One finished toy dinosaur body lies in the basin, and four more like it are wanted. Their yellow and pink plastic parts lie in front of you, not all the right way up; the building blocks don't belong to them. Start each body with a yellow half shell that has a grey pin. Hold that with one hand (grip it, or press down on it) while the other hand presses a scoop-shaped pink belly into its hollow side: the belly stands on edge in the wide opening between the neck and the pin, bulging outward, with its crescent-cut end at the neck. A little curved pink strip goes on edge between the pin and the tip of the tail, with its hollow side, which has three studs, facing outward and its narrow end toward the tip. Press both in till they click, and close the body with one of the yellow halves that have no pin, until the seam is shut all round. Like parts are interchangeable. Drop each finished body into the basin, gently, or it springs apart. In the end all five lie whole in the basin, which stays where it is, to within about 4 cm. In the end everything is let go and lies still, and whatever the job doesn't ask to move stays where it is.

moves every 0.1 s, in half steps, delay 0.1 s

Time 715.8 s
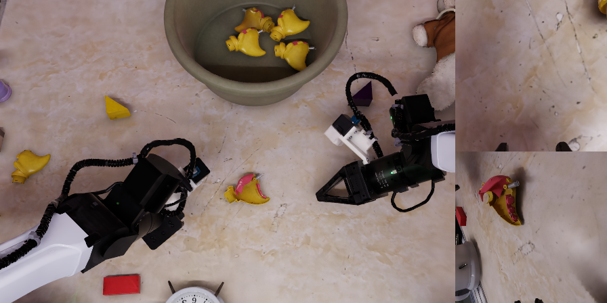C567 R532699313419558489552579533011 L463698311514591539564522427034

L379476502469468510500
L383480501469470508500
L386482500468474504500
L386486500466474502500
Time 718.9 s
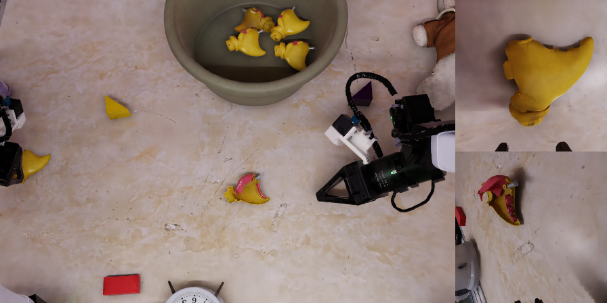C567 R532699313419558489552579533011 L393701323504600497598496480034

L495524505
L493520506
L493518506
L495518505
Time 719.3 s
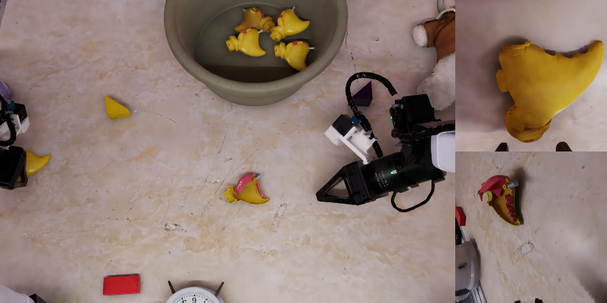C567 R532699313419558489552579533011 L394705323504600496598496480034

L495518503
L495516503
L495514503
L495512503
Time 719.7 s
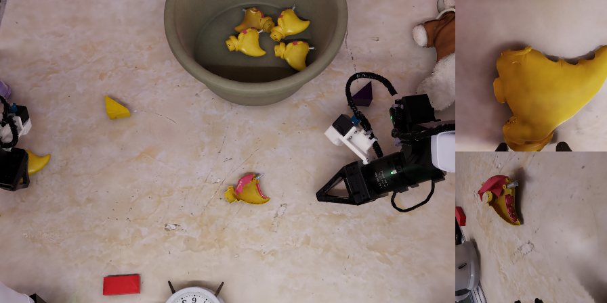C567 R532699313419558489552579533011 L394707323504600497598496480034

L497510503
L497508503
L496506501
L496506501
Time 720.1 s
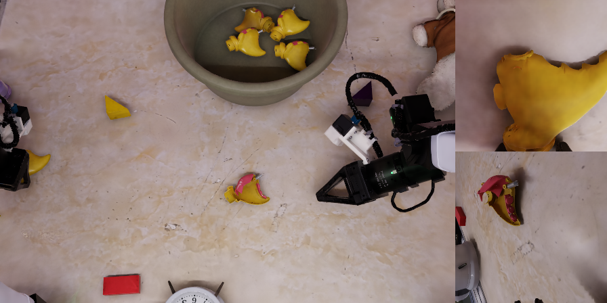C567 R532699313419558489552579533011 L393707324503600497598496480034

L496506501
L498504500
hold
hold
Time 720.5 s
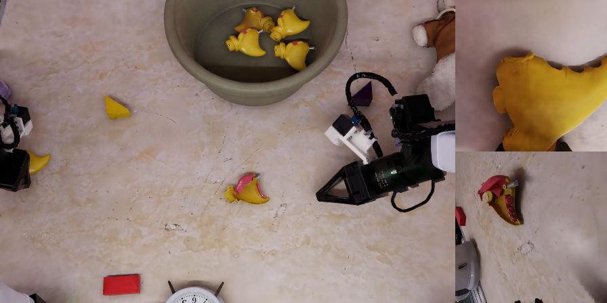C567 R532699313419558489552579533011 L393708324503600498598496480034

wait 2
L496498499
L493498496
L495498495
L495498497
L495498497
L495498497
L495498497
L495498497
L495498497
L495498497
L495498497500500500495
L495498497500500500495
L495498497500500500490
L497498497500500500490
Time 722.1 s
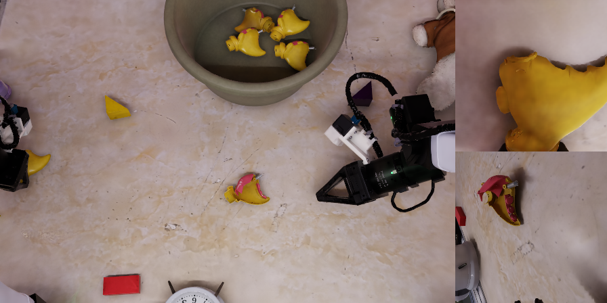C567 R532699313419558489552579533011 L393708324503600498598497480029

L499498496500500500490
L501498496498500500490
L501498498498500500490
L503498497498500500495
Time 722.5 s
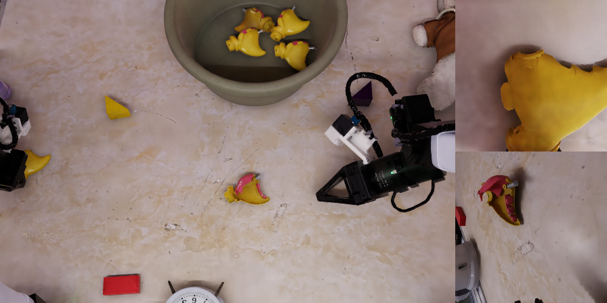C567 R532699313419558489552579533011 L392708324503600498598497480022

L503498497498500500495
L501498498498500500495
L501498498498500500505
L501498498
L501498498
L501500496
L501498496
L501498496
hold
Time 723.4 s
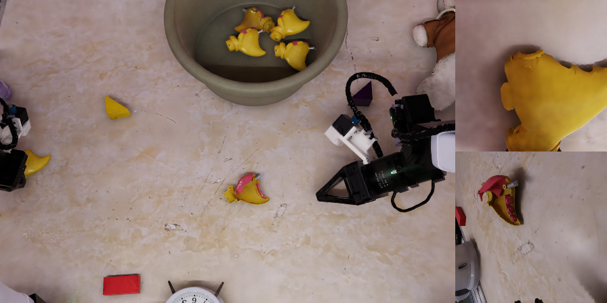C567 R532699313419558489552579533011 L392708324503600498598497480022

hold
hold
hold
hold
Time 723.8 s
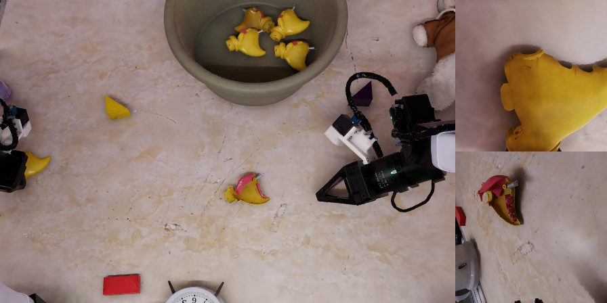C567 R532699313419558489552579533011 L393708323503600497598496480022

hold
L503474489497500503490
L509448477489502505490
L546434476492514510490
L581428488498526515490
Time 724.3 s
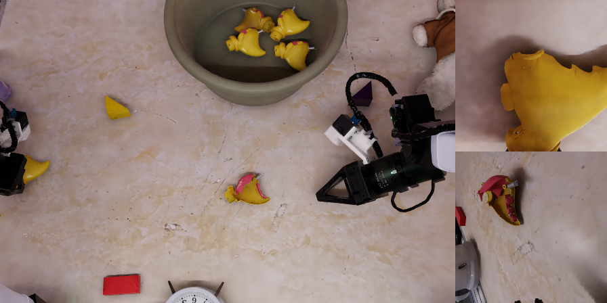C567 R532699313419558489552579533011 L394705320502600492598497480022

L610440493500532516490
L615456483498528515490
L608472477493522514490
L603476476493520514490
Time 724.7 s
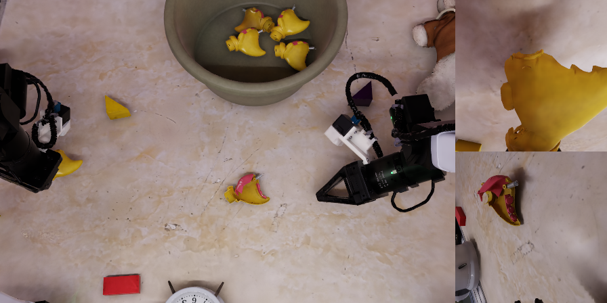C567 R532699313419558489552579533011 L413695318493600493592503460022

L602474480496518516490
L601474483500518515490
L602470489501516514490
L604466496503516514490
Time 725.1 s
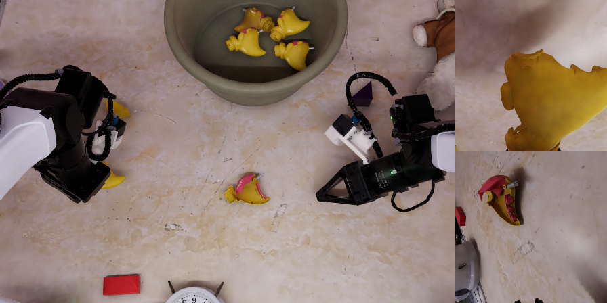C567 R532699313419558489552579533011 L431692313485598490583507445021

L609468499501518514490
L612476494498518517490
L615484490495520520490
L616484487495522520490
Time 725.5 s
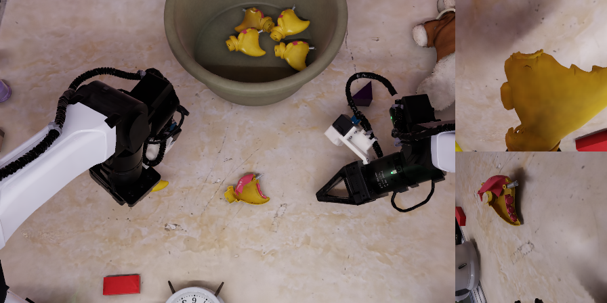C567 R532699313419558489552579533011 L451687312477597493573512433021

L619486491497522519490
L618488493497524519490
L629498503501524514490
L634508509504524507490
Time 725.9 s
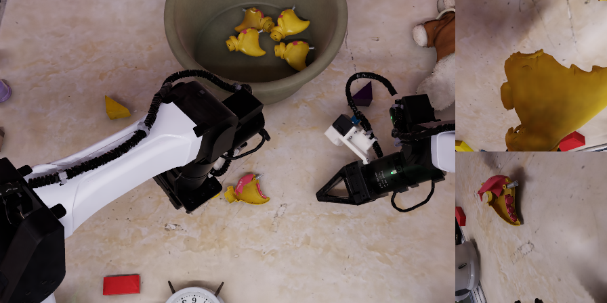C567 R532699313419558489552579533011 L473685310469595496560516421021

L618528518507516502490
L600544522505512503490
L552544518501504506490
L522536515500500506490
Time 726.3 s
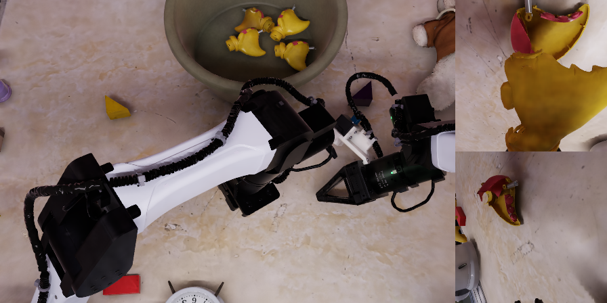C567 R532699313419558489552579533011 L493688311469595502550518415021

L501520510
L501512510
L501510512
L501510512
L503510512
L503510512
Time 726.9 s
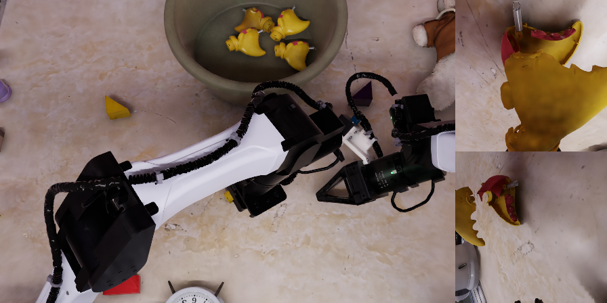C567 R532699313419558489552579533011 L494690311467595501550518415021

L502510510
L500508508
L500504506
hold
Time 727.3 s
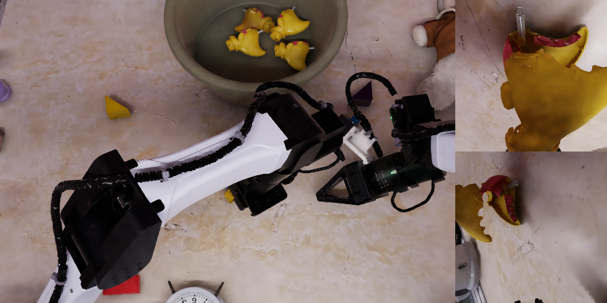C567 R532699313419558489552579533011 L494692312466594501550519415021

hold
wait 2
L501506498509500494490
L499510496518498489490
L497516495523498486490
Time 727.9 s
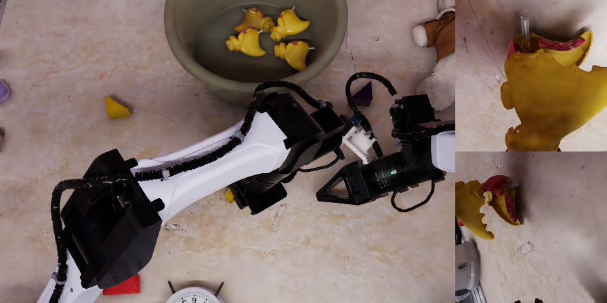C567 R532699313419558489552579533010 L494693312466594502550520416021

L504504501528498481490
L517494508526498479490
L521496509520500481490
L517496508515500486490
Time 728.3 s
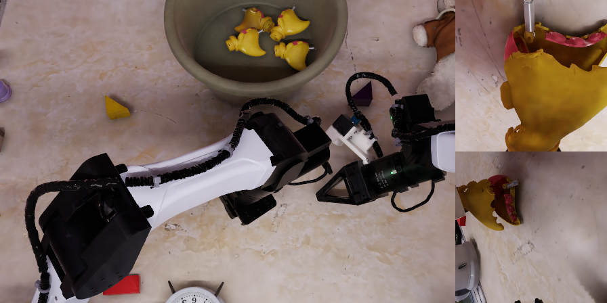C567 R532699313419558489552579533010 L491697312468594509553525419021

L511496503510502489490
L509488502508502492490
L508484500508502492490
L506484499506502492490
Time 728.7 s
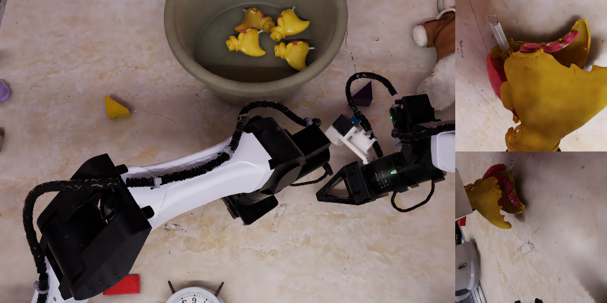C567 R532699313419558489552579533010 L492699313470595512554527420021

L506484499506502492490
L505482497504502493490
L506484499505502495490
L506490499
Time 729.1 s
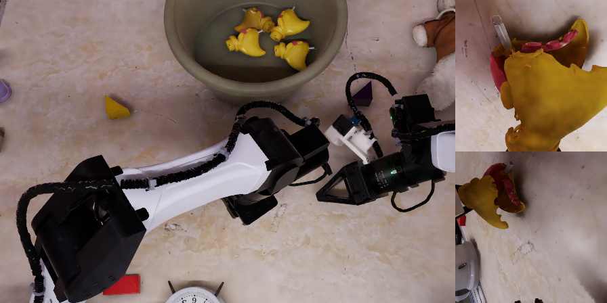C567 R532699313419558489552579533010 L492697313472595513554527420021

hold
hold
hold
hold
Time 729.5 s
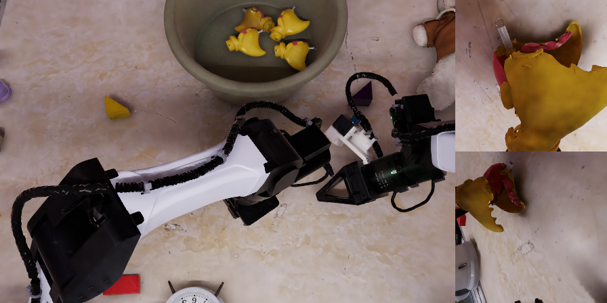C567 R532699313419558489552579533010 L493696313474595515554527420021

hold
L502498500500496500490
L504494499502492500490
L505492497502484500490
L507492496504478499490
L509492496504472499490
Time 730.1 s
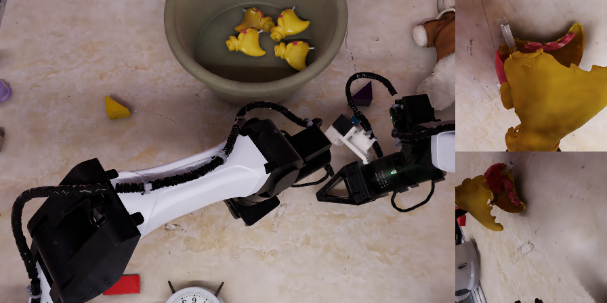C567 R532699313419558489552579533010 L493696312474595515558528423021

L507498494502470500490
L503506495500470502490
L500514492499470504490
L500520492497472505490
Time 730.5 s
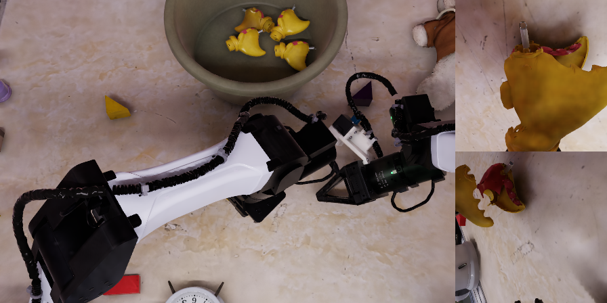C567 R532699313419558489552579533010 L495694313475596516568529433021

L500522492497476505490
L500520492497482503490
L498520492495488503490
L500518492493492504490
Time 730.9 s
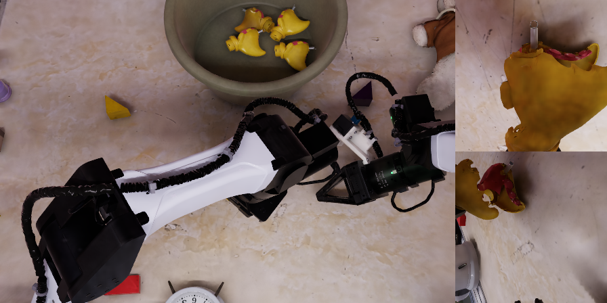C567 R532699313419558489552579533010 L495695313473595515575530441021

L500518492493496506490
L500518492493496506490
L500516492493498504490
L500514492493498504490
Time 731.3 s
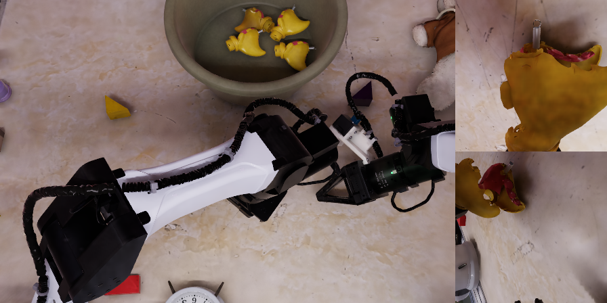C567 R532699313419558489552579533010 L495695312473595514576530443021

L500512492493500504490
L500508494
L499504496
hold
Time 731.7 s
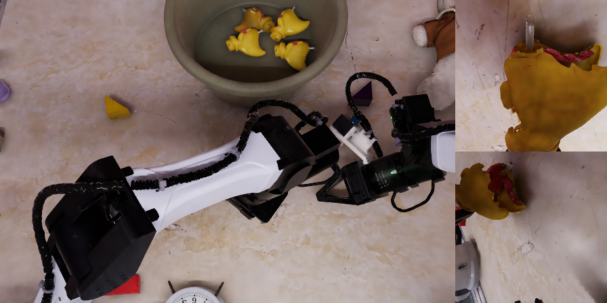C567 R532699313419558489552579533010 L495697312471595512576530443021

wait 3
L496504501500502498490
L495508503497502495490
L493512504497502495490
L495512503
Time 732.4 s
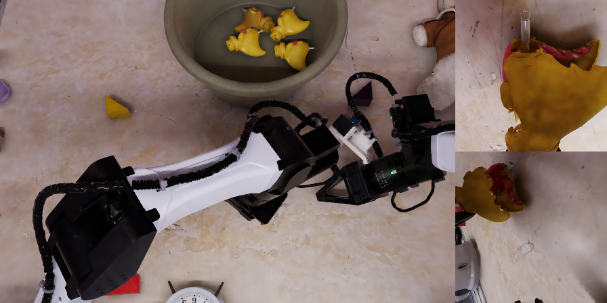C567 R532699313419558489552579533010 L494698311471595510576529442021

L498508507
L498506509503500495490
L496508509503500495490
L494510510
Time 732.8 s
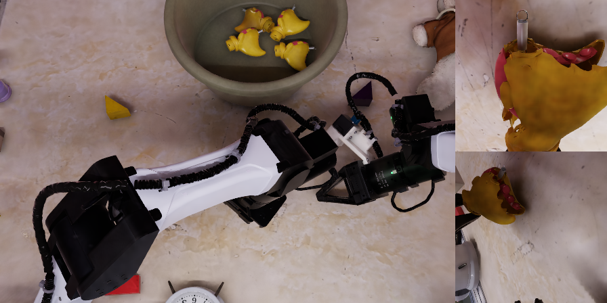C567 R532699313419558489552579533010 L494699310471595509575528441021

L492512510
L493512512
L492512510
L492512508
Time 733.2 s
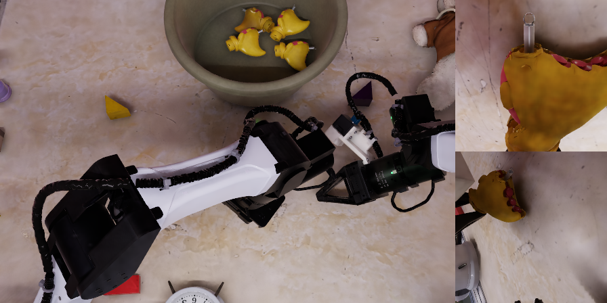C567 R532699313419558489552579533010 L494701311472596510576528441021

L491512506
L493512506
L495510505499498496490
L495514505
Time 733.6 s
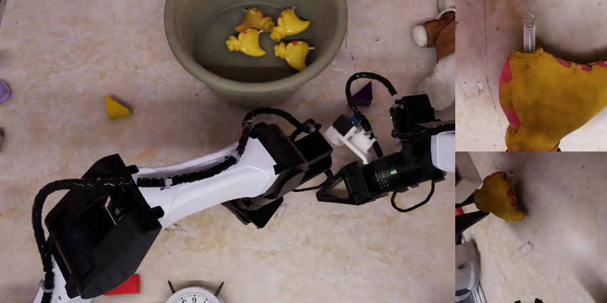C567 R532699313419558489552579533010 L493703311472596510575528441021

L493518504497498497490
L492522502
L492522502
L493520504
L493520504
L493520504
L493520504
L493520504
L493520504
L493520504
R517492477489498499539 L470484489490498511505
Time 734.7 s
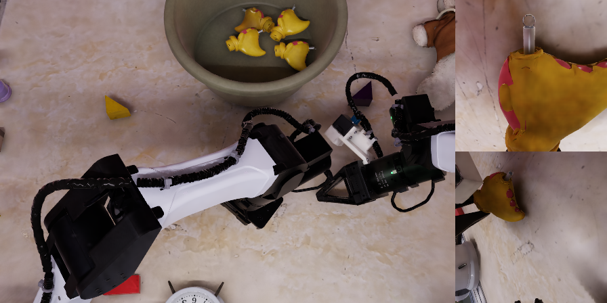C567 R532699313419558489552579533010 L493703311472596510575528441021

R534484456477498498539 L449450476483498521500
R547466457477496498521 L455416485480500519500
R554452470485496500500 L473390501484502512500
R550438479492496500500 L497380521492506500500
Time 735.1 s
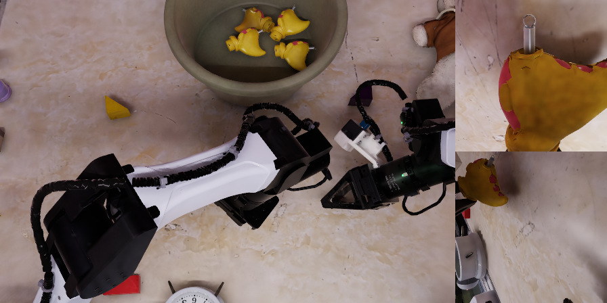C567 R537697310419557484552581526049 L491696309467594504574528439022

R548430478496494501500 L502384526491508498500
R544422485502494500500 L519396543497514486500
R540416496508494500500 L533408558502520477500
R534426506515494500500 L527404565507530471500
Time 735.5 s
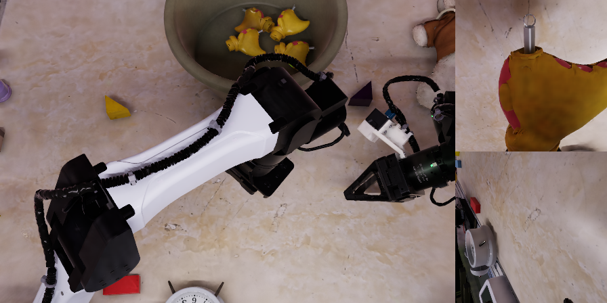C567 R544688311419557485552581526049 L498677317478597508574522437022

R530438511518496499500 L520396571510536467500
R519460501512496499500 L518398580516544467500
R509474494506496499500 L520406588520550466500
R503482489 L536422609531556467500
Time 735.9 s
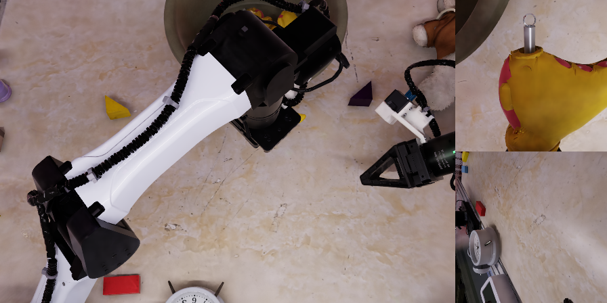C567 R549681314419557489552579532049 L503658329501598520568514428022

R502486491 L556428630542560463500
R502486493 L556442641547562467500
R502486493 L550450642553564472500
R502486493 L540466634553564482500
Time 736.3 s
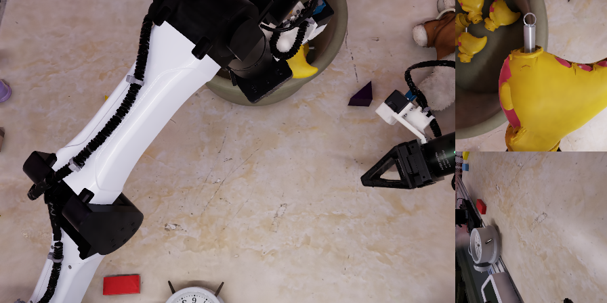C567 R549680314419557489551579532049 L507649346522592532550517415022

R501490496 L535476629554564486500
R501496498 L523506614545564497500
L511530600538562505500
L520526613544560503500
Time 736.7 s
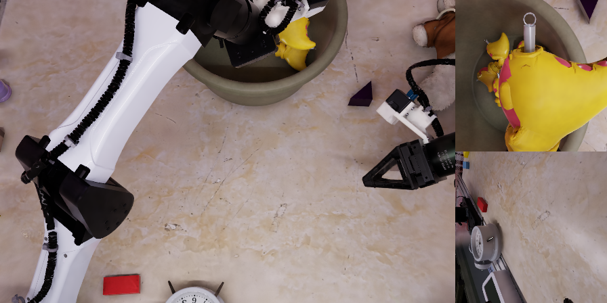C567 R549679313419558488552579534049 L507651362534586538525531408022

L534520626552558501500
L529538623550558504500
L513558608544558510500
L500570591536554514500
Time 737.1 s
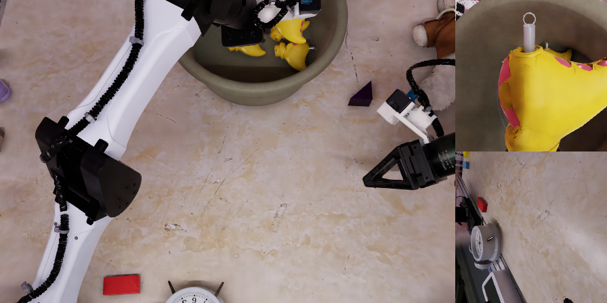C567 R549679313419558488552579534049 L508661377539583541498545411022

L498580589534548514500
L503580584533538508500
L508568581533530502500
L502560547520522499500
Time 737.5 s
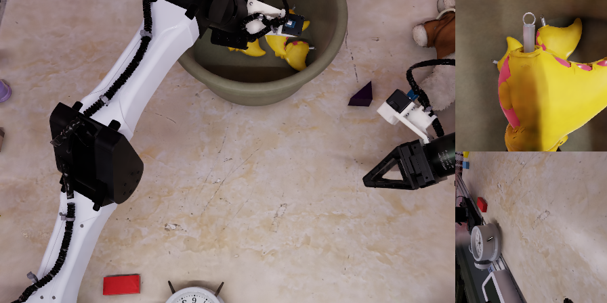C567 R549679313419558488552579534049 L505678387538583540475551417022

L495562520510514499500
L493558506504508499500
L498534507505506495500
L506482525516504488500
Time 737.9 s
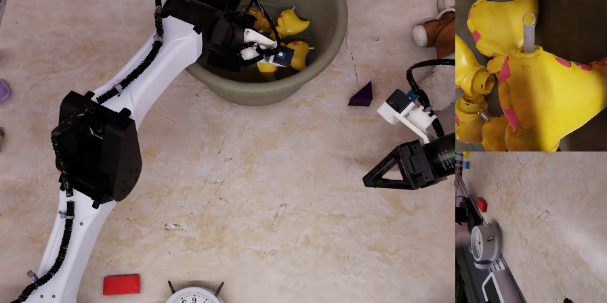C567 R549679313419558488552579534049 L503697385535588532466544416022

L510464531517504487500
L507462529516502488500
L506460525516502488500
L506462525514502488500
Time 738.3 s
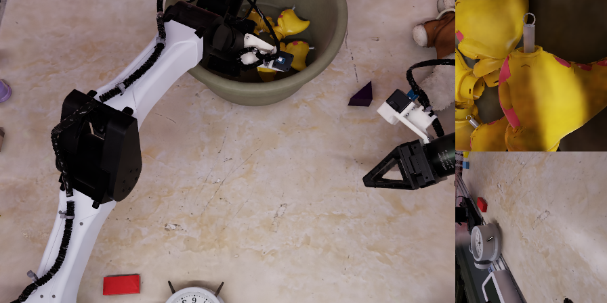C567 R549679313419558488552579534049 L503699386535588533466544417022

L506462523514502488500
L506460523514502488500
L506460523514502488500
L503462520512502489500
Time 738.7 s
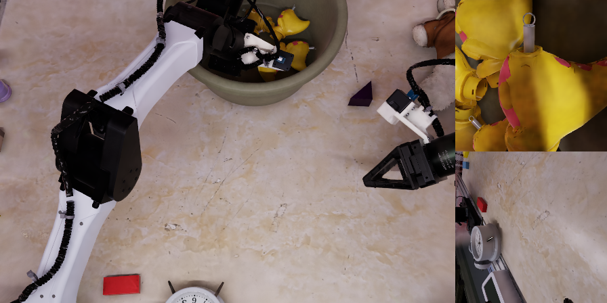C567 R549679313419558489552579534049 L503699387536587534466546418022

L504464516510502491500
L504468509509502494500
L505478505505500497500
L504494499
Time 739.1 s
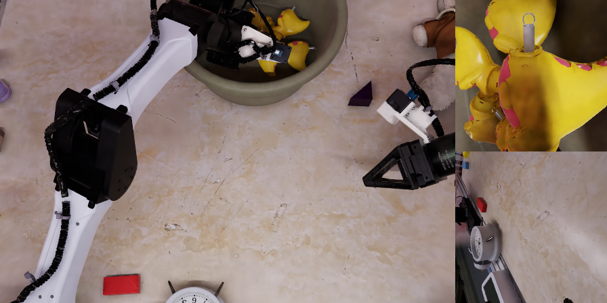C567 R549679313419558489552579534049 L503695389540584538468551420022

L501506498
L501510496
L501510496
L501510496
L499510496
L500508498
L498510499
L498508499
L498508499
L498508499
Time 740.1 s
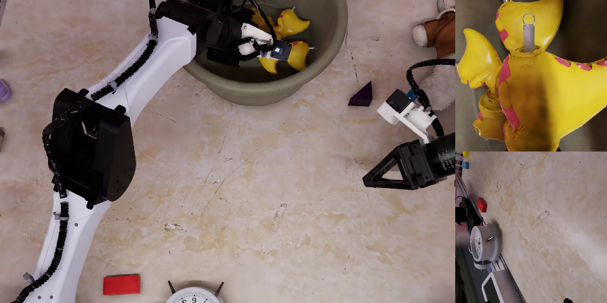C567 R549679313419558489552579534049 L503694389540583538468552421022

L498506500
L498506500
L498506500
L500506502
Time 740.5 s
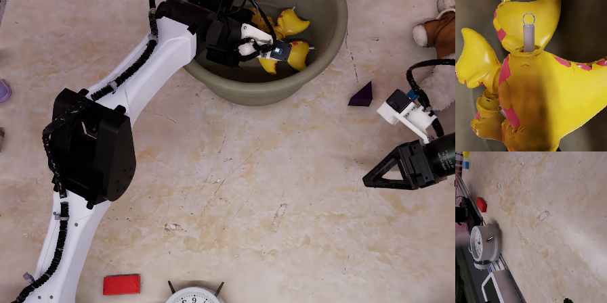C567 R549679313419558489552579534049 L503694389540583538468551420022

L500504502
L500504502500500500515
L499504502500500500515
L500504502500500500510
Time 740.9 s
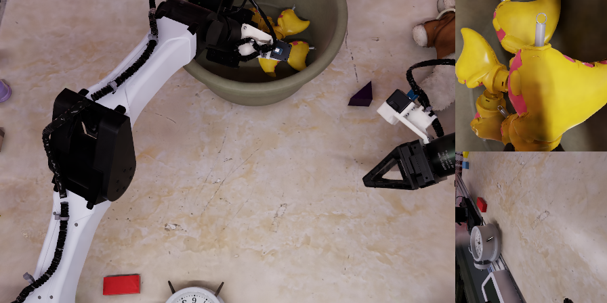C567 R549679313419558489552579534049 L503694389540583538468551420030

L500504502
L500504502
L500506500
L500506500
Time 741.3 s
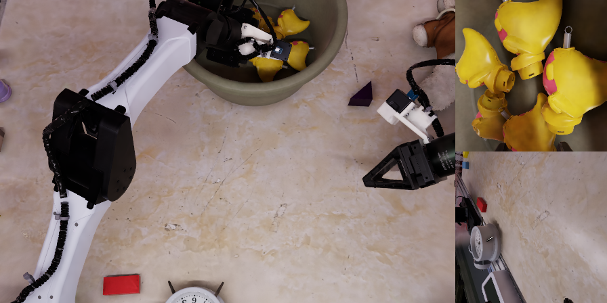C567 R549679313419558489552579534049 L503694389540583538468552420035

hold
L500498498
L500490498
L499470494
L496452491
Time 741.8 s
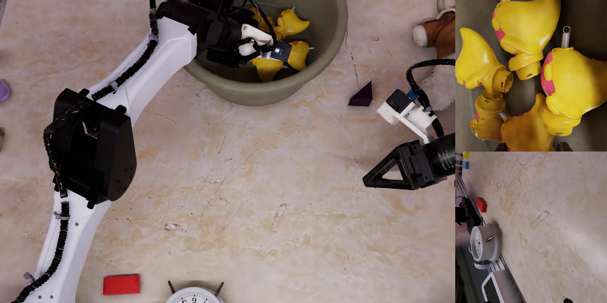C567 R549679313419558489552579534049 L503694389540584538468551420035

L493426487
L489404482
L488378478
L485362475
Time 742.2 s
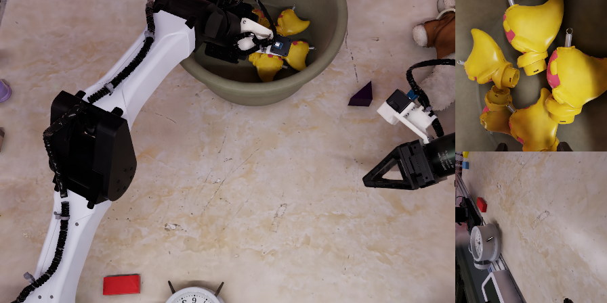C567 R549679313419558489552579534049 L503688388539584537468550420035

L488386476
L488428478
L487480474493500504500
L488490478493500504500
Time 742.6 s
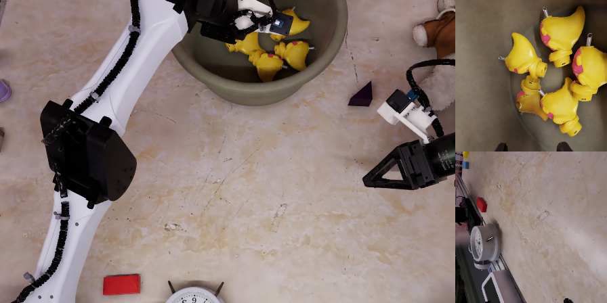C567 R549679313419558489552579534049 L502674388541582539469553421035

L492484485
L496480491
L497478495
L497476497
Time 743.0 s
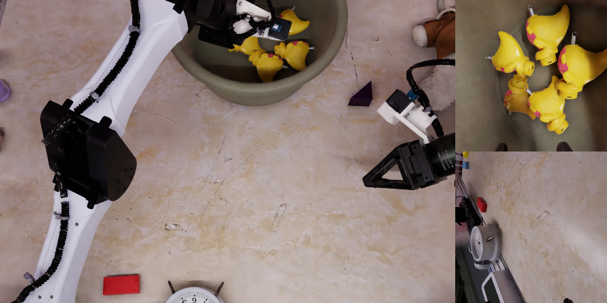C567 R549679313419558489552579534049 L501676386539585536468549419035

L500474500
L500474500506500499500
L500478502
L500486502
